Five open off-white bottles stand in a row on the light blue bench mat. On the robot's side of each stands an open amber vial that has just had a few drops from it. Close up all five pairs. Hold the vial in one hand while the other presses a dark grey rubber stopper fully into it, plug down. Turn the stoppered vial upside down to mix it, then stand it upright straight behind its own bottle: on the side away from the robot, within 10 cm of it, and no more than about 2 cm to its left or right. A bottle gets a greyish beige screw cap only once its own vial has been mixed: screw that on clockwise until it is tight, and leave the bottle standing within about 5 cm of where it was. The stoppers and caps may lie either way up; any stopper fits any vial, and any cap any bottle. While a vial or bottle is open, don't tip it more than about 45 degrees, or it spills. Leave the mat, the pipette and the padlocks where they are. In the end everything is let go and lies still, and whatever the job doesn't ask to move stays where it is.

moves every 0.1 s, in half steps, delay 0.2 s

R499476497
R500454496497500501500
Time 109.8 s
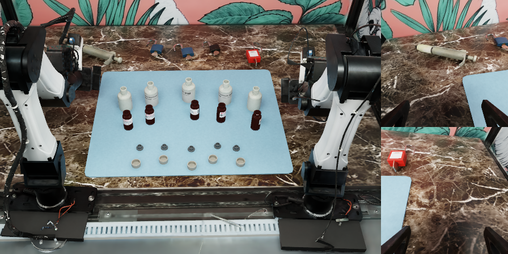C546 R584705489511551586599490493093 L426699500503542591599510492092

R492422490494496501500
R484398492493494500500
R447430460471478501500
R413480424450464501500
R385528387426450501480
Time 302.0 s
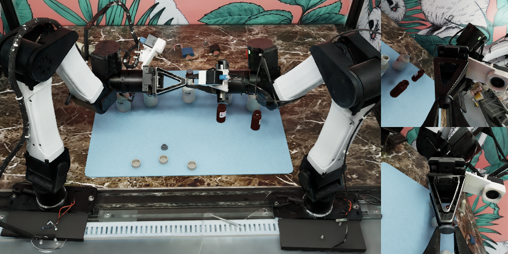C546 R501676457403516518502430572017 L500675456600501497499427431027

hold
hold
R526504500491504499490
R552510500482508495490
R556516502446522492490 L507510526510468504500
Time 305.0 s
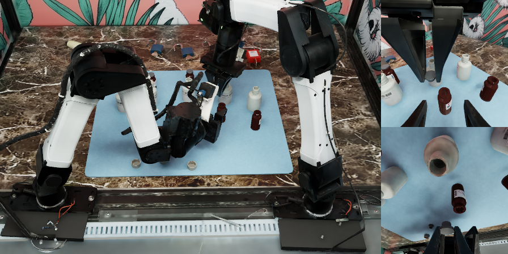C546 R520694468485598487584506446017 L521698458553516583584503446047

R524508477490498489490
R519506481493498493490
R511500490496498495490
R506500494
R502498497
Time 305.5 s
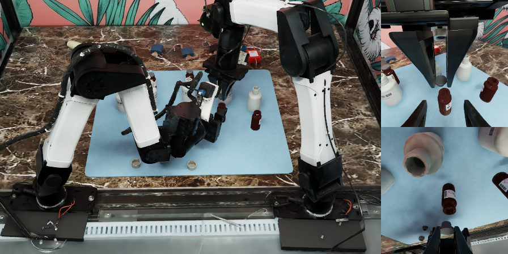C546 R523696465490598484584500446017 L521698459553516583584503446047

hold
hold
hold
R499504502 L505520508
R499512502 L508540514
R497516501 L513552525
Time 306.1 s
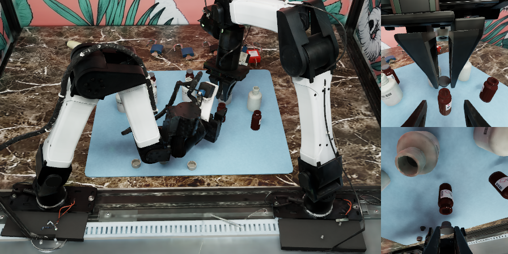C546 R524696464491598483584498446017 L521698459553516583584502446047

R495520504 L518552528
R493514507 L523522527502504497495
R494508510 L527502522502506494495
R494504510 L521490508502506497500
R492504509 L514494500501506498500
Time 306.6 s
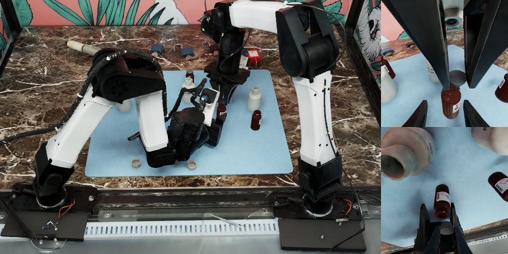C546 R524698463492598481584497446017 L522708465550518585586503449044

R492502509 L508502495
R495502508 L506502494
R495502508 L506502494
R495502504 L506502494
R496502502 L505502496
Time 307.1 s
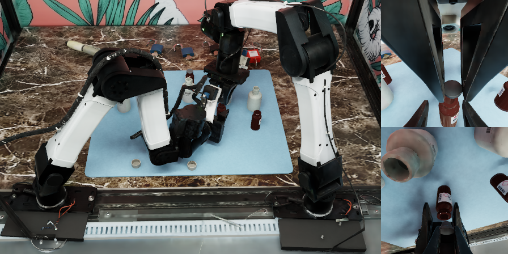C546 R524698464491598483584498446017 L524706466551516584585501448043

L504502498
hold
hold
hold
hold
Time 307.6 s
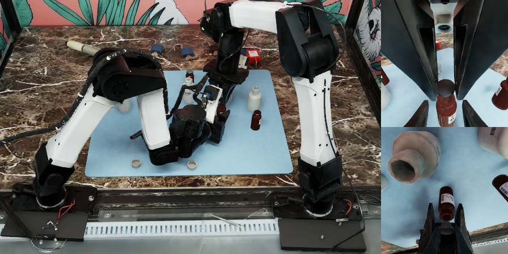C546 R524699465491598484584499446017 L524706465552517584585502447043

R499502502 L500502500500500500460
R497502501 L500502500500500500460
L500502500500500500476
L498502499500498500476
L498502499500498500476
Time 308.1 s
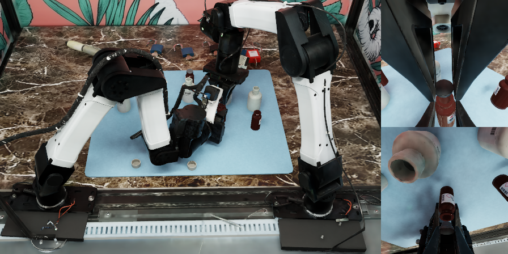C546 R524699464491598484584499446017 L525706465553517583584502446025

hold
hold
R498498503
R498496503
R498496503
hold
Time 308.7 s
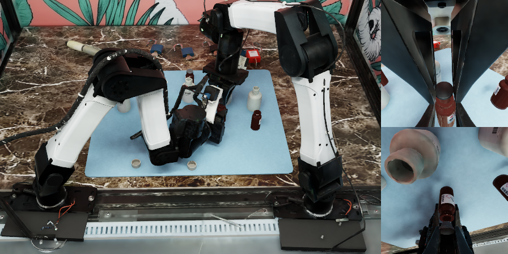C546 R523699464491598483585498447017 L525706465553516583584502446025

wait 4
R505500496
R510500492
R506500494
R505500496
R505500496
R505500496
R505500496
R505500496
R505500496
R505500496
R505500496
R505500496
R504500498
hold
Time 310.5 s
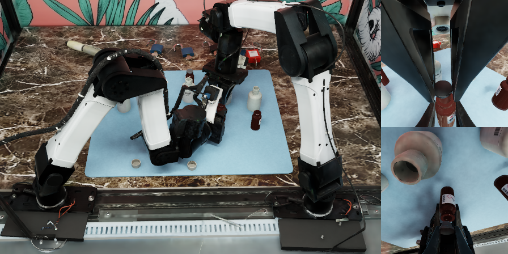C546 R523699465491598483585499447017 L524706465552516584585502447025

hold
hold
hold
hold
hold
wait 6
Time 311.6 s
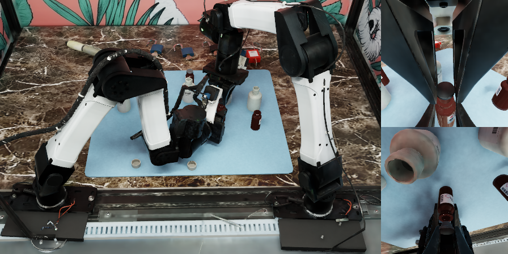C546 R523699464491598483585499447017 L524706465552516584585502447025

hold
R500502500
R499504502
R499508502
R499510502
R499514502
R500514504
R500520504498500499490
R502530501498500496490
R507546497493500493490
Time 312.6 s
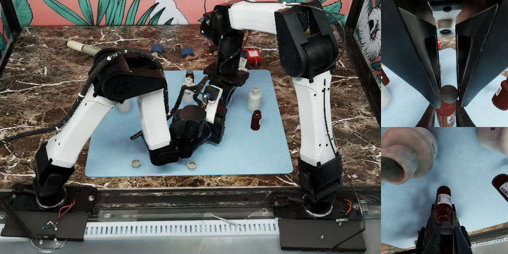C546 R524700463491598482585498447017 L524706465552516584585502447025

R511560493489500491490
R519580486485500486490
R525598480481498481490
R529612473476498478490
R536628466470498472490
R535626468472498473490
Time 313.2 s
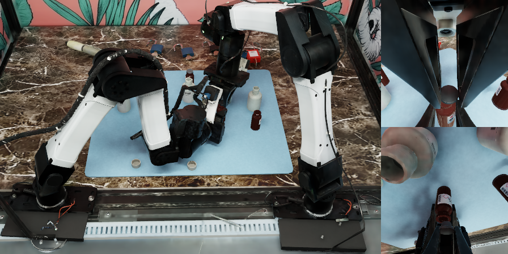C546 R524700463491598483584499447017 L524706465552516584585502447025

R534622469472498473490
R521580482482498484490
R508544498491500492490
R500528504496500495490
R495514508500500500490
R495514508
R495516508
R495516508
R495516508
R496516510
R496516510
R496516510
R495516508
R496516507
R500514504
R500508500
R500508500
R500508500
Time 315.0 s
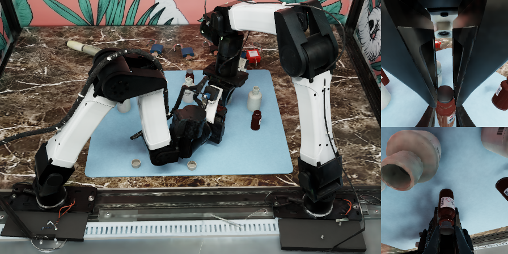C546 R523701464491598484584499446017 L524706465552516584585502447025

R500508500
R498508499
R498508499
R500508500
R500508500
R500508500
R498508499
R501506498
R501506498
R505516496495500497490
R507528493492500495490
R513546487488500490490
R520566480484498485490
R528586470478498482490
R535604463474498477490
R544620452470498472490
R550632447467498470490
R550628447467498470490
R550628447467498470490
R533584466480498480490
R515542484490498489490
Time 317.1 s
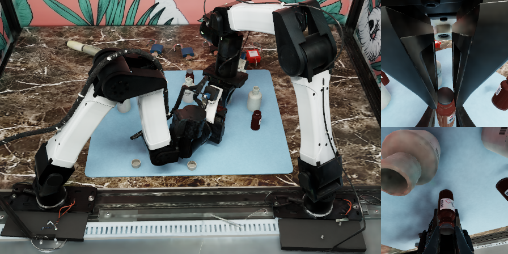C546 R523702464491598482584498446017 L524707465552516584585502447025

R507516493498500496490
R500498500502500501490
hold
R501504498
R501504498
R501504498
R501504498
R501504498
R501504498
R501504498
R501504498
R501504498
R501504498
R501504498
R501504498
R501504498500500500518
R501504498500500500518
R501504498502500501516
R503500495
R504494493
R504494493
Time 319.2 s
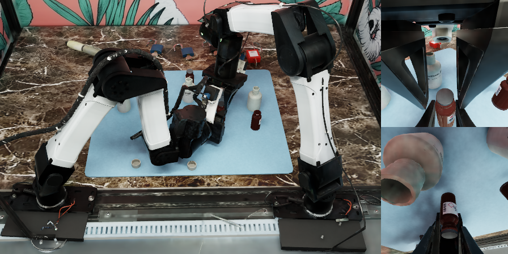C546 R523703465490598483584499446034 L524706465552516584585502447025

R504502498
R503508502
R503506502
R503502499
hold
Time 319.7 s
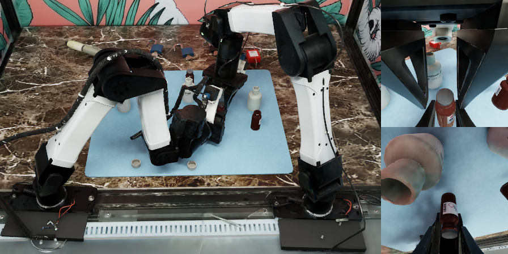C546 R523703465490598484584500446034 L524706465552516584585502447025

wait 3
R503502499498498499466 L500498500
R503502499498498499466 L500494500
R500502500498498499483 L501494498500500500522
R499502502498498499482 L503496499500502500522
R499502502499498502482 L503494499500502500519
L510476504503502492500
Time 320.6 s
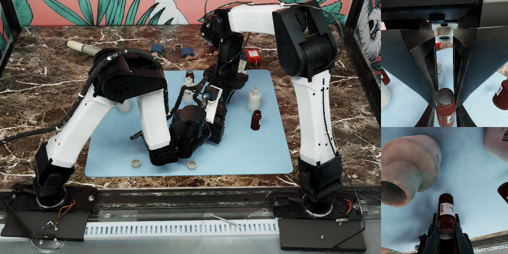C546 R524703465491598484584499446019 L524708465552518584585503447035

L514466504506502487500
L514466504504502486500
R507470488492502495490 L513458499504502486500
R516438475486502491490 L509452496506502487500
R486390526513502506490 L496442481504500490500
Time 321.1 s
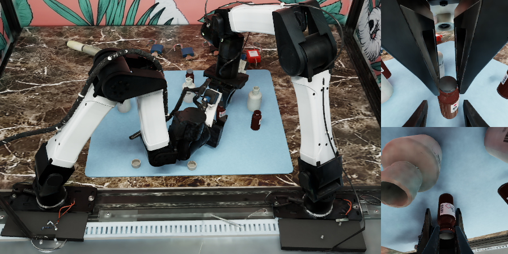C546 R524703465491598483585499447019 L523710465551521583585506447045

R453350582542502524490 L484434466502500494500
R422348645576502544490 L459446445493506512500
R409364677594502553490 L438462437485510528500
R411364685606504557490 L422490441477512544500
R410334699619504566490 L419514444470516555500
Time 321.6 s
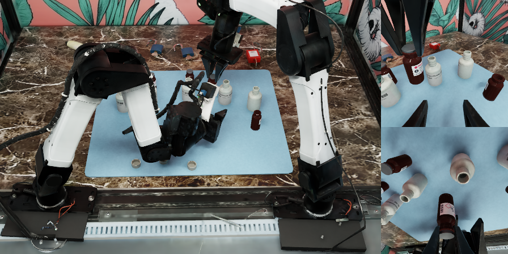C546 R517687478481598499584516448019 L520699459554520582583505444045

R418284689630504571490 L421544445464520565500
R426240676636502572490 L417564440461522572500
R443190646642502576490 L406574436454522577500
R457154620646502576490 L398572433449522577500
R482130574649502575490 L393560430443520575500
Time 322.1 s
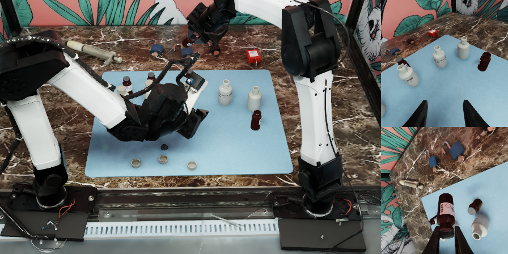C546 R504673508455575549571563469019 L507693450554544572574516434045

R501110536650502576490 L387548428438518575500
R527104484652502575490 L374546418429516578500
R547096445652502575490 L360546407421516583500
R573104392653504573490 L361542409420514577500
R594112351653504573490 L365536414422510571500
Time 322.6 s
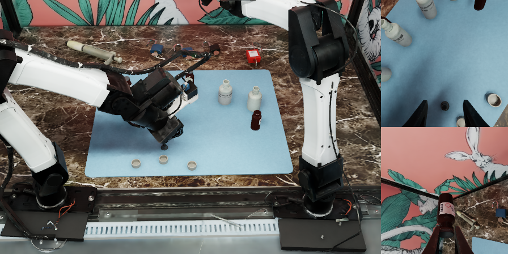C546 R499636524441513580545587519019 L491698439536582545558518420045

R612148313648504570490 L383546423433508561500
R624178285644504568490 L401556428441508552500
R624230275630504561490 L429554443459506535500
R619274275618504553490 L452546460473504523500
R605318297597504545490 L465534473484502518500
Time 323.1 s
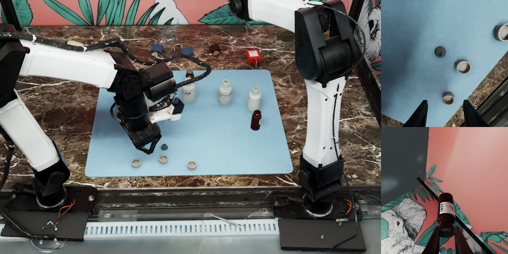C546 R509592513451444567521567572019 L474704429507599510550505414045

R594350323581504537490 L471524482489502514500
R579380349566502530490 L478516486491500511500
R567400367555502525490 L477514488491500511500
R557414387544502521490 L475514487493500512500
R548424402536500518490 L475514487493500512500
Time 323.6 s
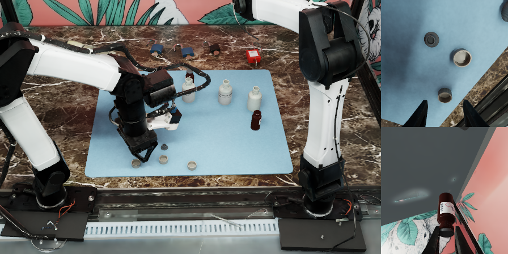C546 R519573495464415539513537592019 L472708427503600504548502413045

R543430414529500514490 L477512488493500512500
R540432419527500513490 L482506491494500510500
R538434422526500512490 L485502493496500507500
R538434422525500513490 L492500495
R536440428523500512490 L497498498
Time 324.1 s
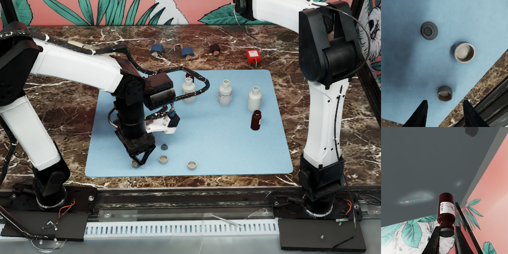C546 R521570491467412533512531594019 L469709426499600501548501412045

R529452443518500509490
R515474469511500505490
hold
R489514521492500497490
R486518529489500495490
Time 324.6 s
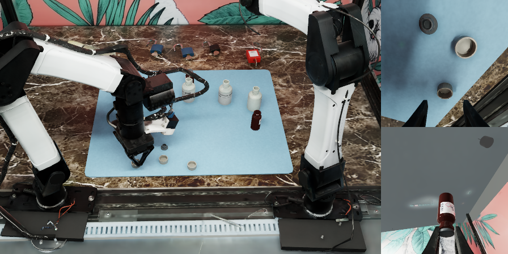C546 R527560478474405519511517598019 L468709425498600500548501412045

R487518527489500495490
R487518525490498496490
R489516521493498496490
R492514516495498497490
R494512513
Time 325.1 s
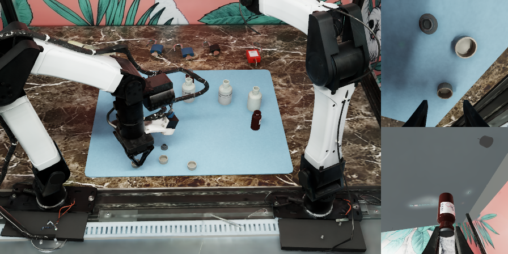C546 R527560479473406521511518598019 L468709425498600500548501412045

R497506505
R500504500
hold
hold
hold
hold
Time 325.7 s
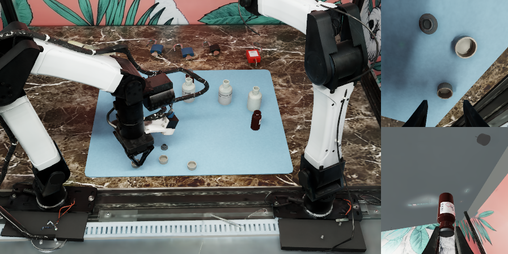C546 R526562481472407523511521597019 L468709425498600500548501412045

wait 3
R488514530486498496490 L503512502
R476530563470496491490 L502524504
R458554611449490484490 L502532504
R441576652430486479490 L499536502
R431606679412484478490 L502530501
R430620685402482478490 L502520501
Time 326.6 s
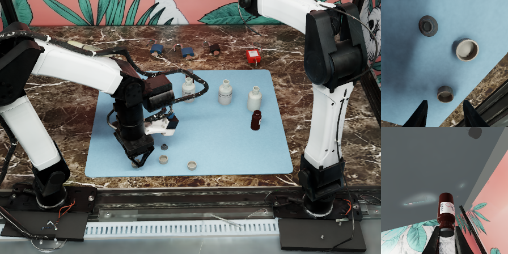C546 R522567490467412535509534594019 L469711425499600500548501412045

R440638670397484480490 L502514501
R449648655395486483490 L498514499
R464670628391490485490 L497514498
R471686609390492487490 L497514498
R486704579386498489490 L497512498
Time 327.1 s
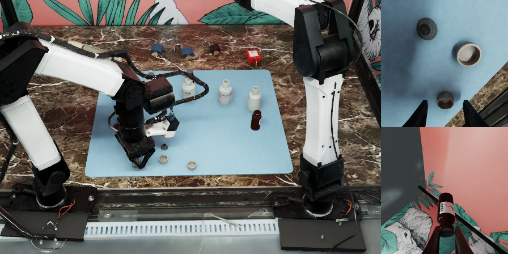C546 R510596524450457575511583555019 L469713426499600501548501412045

R496710554383502490490 L498506499
R511712516380508491490
R524708489380512491490
R540700447378518487490
R551692419376522486490
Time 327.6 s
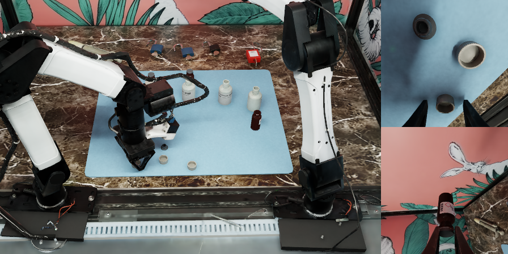C546 R508641538449528582520596479019 L469714426498600500548501412045

R564674380374528482490
R572658354372532478490
R572620342382534477490
R570590341390534475490
R556572370417528481490
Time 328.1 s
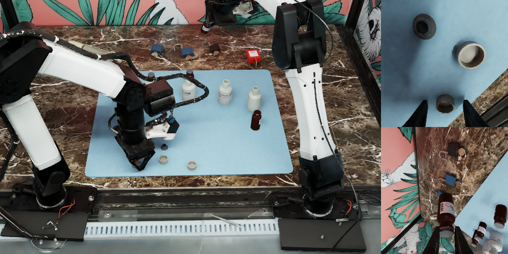C546 R518678522467585541519549415019 L469714426498600500548501412045

R542564404439522485490
R530568427458514488490
R522574443469508490490
R513568461480504494490
R505542484494502498490
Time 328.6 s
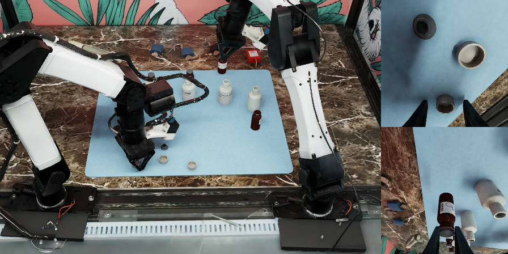C546 R527694503481598503508504400019 L469714426498600500548501412045

R498512503
R497494508506500502490
R498490503
R498490503
R496490502
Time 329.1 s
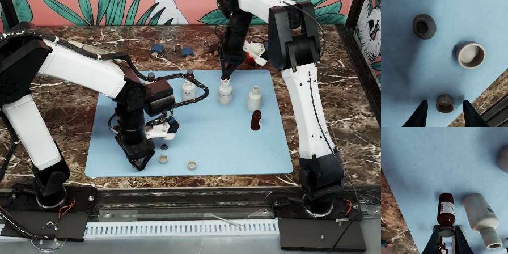C546 R529702498483598495507496400019 L469714426498600500548501412045

R498490503
R498492503
R498492503
R498492503
R498492503
R498492503
R499492502
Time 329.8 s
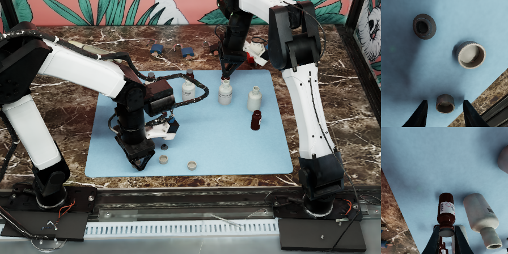C546 R529702498483598496507497400019 L469714426498600500548501412045

R502492494
R503492492
R501492491
R502498494 L500500500500500500460
R499502497 L500500500500500500460
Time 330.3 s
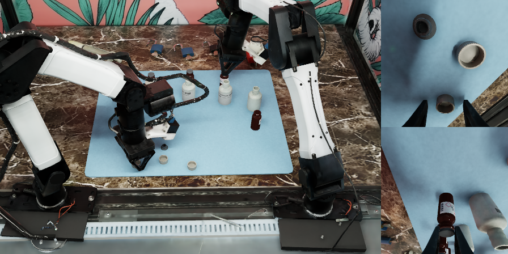C546 R528702500482598498507500400019 L469714426498600500548501412045

R500506500 L511476498495498492475
R500506500 L521452492492498486479
R500506500 L540428509492486460479
R500506500 L561410531494476435479
R500506500500500500518 L566406549494466416490
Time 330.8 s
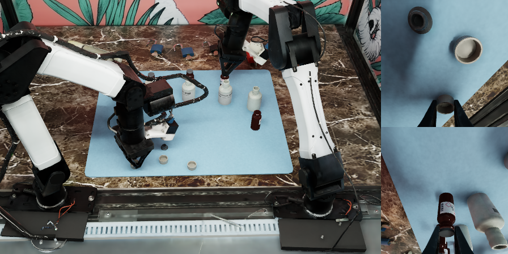C546 R528702499482598498507499400019 L469712424500600497549498413022

R500506500500500500518 L573410553493466406490
R488470519510500506516 L573414553493472399490
R478434535522498514500 L573412556495476395490
R470410526541470526500 L575400562503484391490
R466398509558442532500 L575388569510490388490
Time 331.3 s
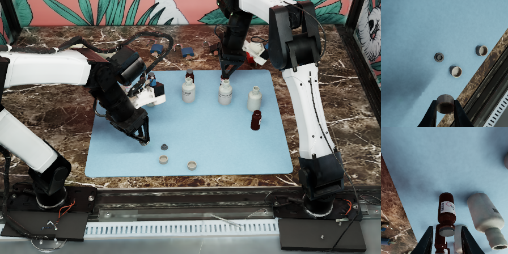C546 R528702500482598499507500400035 L475700433545589498562468429022

R467408484574414533500 L570380568516500392490
R462424481587396531500 L566374568524506395490
R456446484599388527512 L560378559527512406490
R454456487608386524512 L550390548523516415490
R451460481616388519517 L544390542531522425490
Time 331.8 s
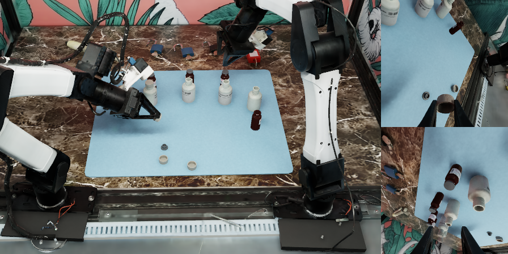C546 R525685493462590519539535415038 L483690444585552507545435438022

R448454477623390519511 L540386542541524431490
R448446481631392517516 L537394538539520439490
R450440485639394517511 L534406536533516448490
R452436486646400512510 L543428522520516458490
R453434480653406512505 L554442513510518466490
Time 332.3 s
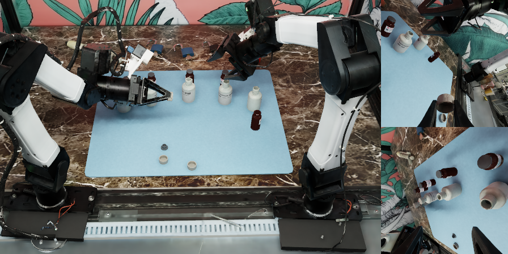C546 R520683480435569532568572484065 L490682453598519503517426434022

R454432468657412510500 L551442506512514474490
R457432459662418510500 L548436502518512478490
R461434454664424510500 L528436504523506482490
R464436449664426510500 L519446507522502483490
R464436449669430510500 L511458509520500487490
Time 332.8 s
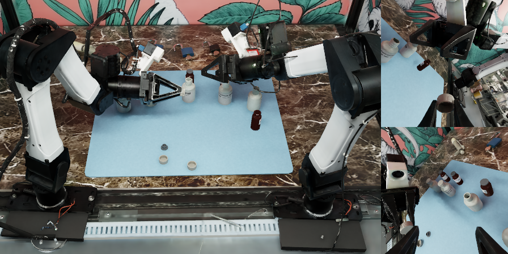C546 R515680471414538533550552570072 L498681455600508497504422438022

R466438445671434511500 L511462509519500488490
R470460450661446507500 L509462508519500488490
R473476452650456505500 L509462508518500490490
R457492456622464506500 L507466507516500489490
R441504458596466506500 L506474506513500491490
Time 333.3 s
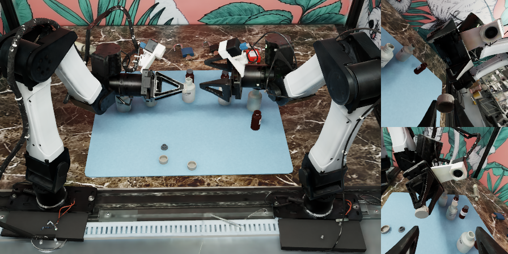C546 R510674462402510519516473595072 L499678455600505496502423436022

R440508471563476505500 L502484504508500495490
R452506486540486504500 L501494503
R469498500526494504479 L500498500
R482494510518498505479
R488498511512500503488
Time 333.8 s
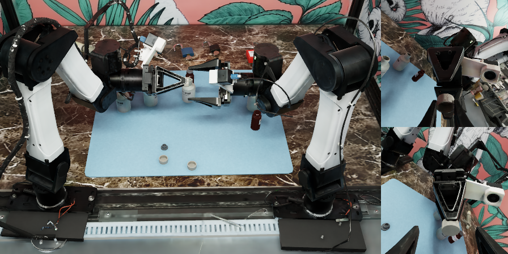C546 R502675455400503504501435576067 L500675456600502497499427431022

R490500512508500503500
R490502512506500502500
R490502512506500502500
R492502509
R495500504
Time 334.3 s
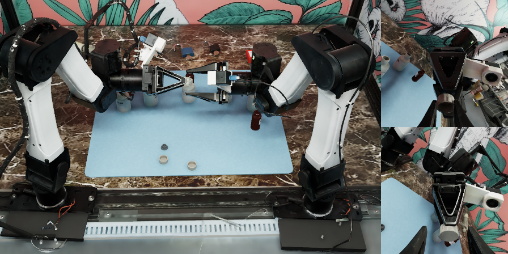C546 R500675455400502504502432573051 L500675456600502497499427431022

hold
hold
hold
hold
hold
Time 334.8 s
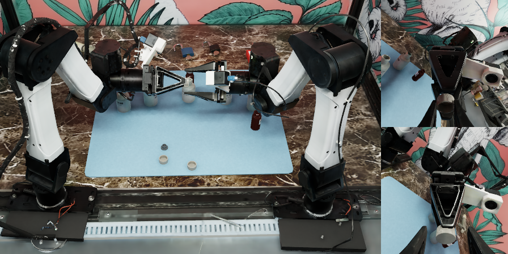C546 R500674456400501504502430571051 L500675456600502497499427432022

hold
R500502500500500500460
R500502500500500500460
R500502500500500500468
R500500500500500500480
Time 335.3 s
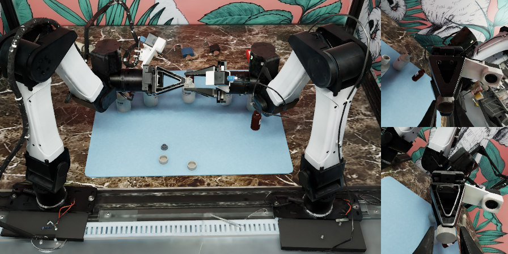C546 R500675456400501504502430571027 L500675456600502497499427431022

R500500500500500500480
R500500500500500500480
L500500500500500500519
L500500500500500500519
L500500500500500500517
hold
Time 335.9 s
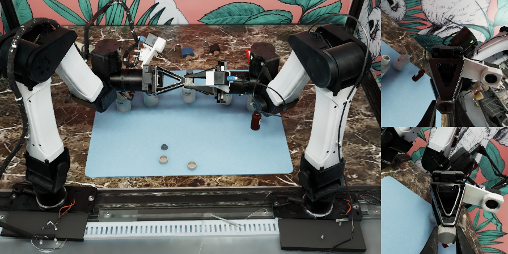C546 R500675456400501504502430571022 L500675456600502497499427431031

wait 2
R525504502495504497490
R551508506491508492490
R557516515485518479490 L498516522521478504500
R555522521480526468490 L494532546541454510500
R543532522473530457490 L490560546570446523530
R541546533468534449490 L487578539592444537530
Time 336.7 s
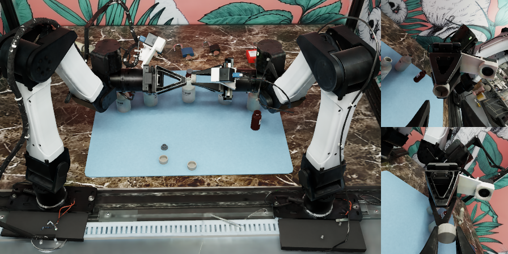C546 R505674459401505511504431572022 L500675458600503501503431428040

R545558541464538437490 L491572525598456543517
R553566540461540430490 L492560516594468546500
R561570539460536418490 L494542517575476538500
R565570532459530408490 L490532520556480531500
R570572528458520398490 L490522515535486520500
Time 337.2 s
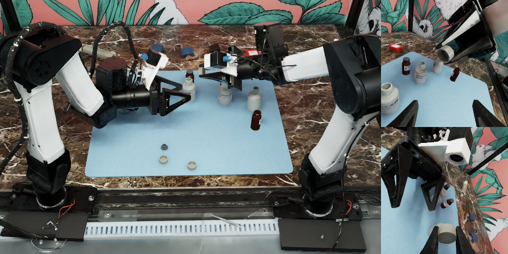C546 R509676467409532527501437578022 L500686460595514527530471409069

R571584514451510391490 L491516511519490512500
R580588501447496386490 L492514505508494505500
R587580489444488386490 L494512501
R586562484448480396490 L496510500
R582548479452478403490 L497510498
